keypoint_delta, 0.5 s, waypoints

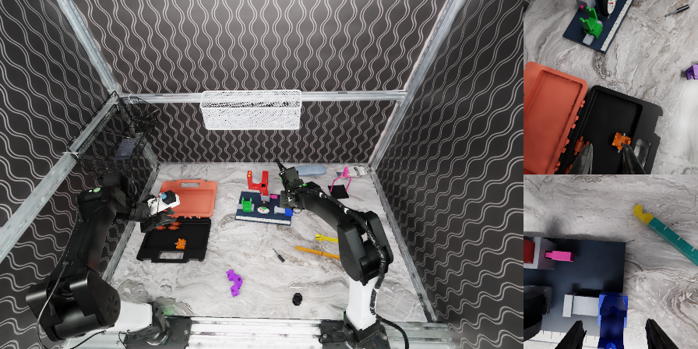R 102 771 523, -1 87 49, 100 4 -5, 52. L -321 647 386, 55 78 31, 34 14 -93, 27. Camera 870, -2 75 66, 100 3 0

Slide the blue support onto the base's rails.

R563489494467491484452492526 L500500500498499504501500496
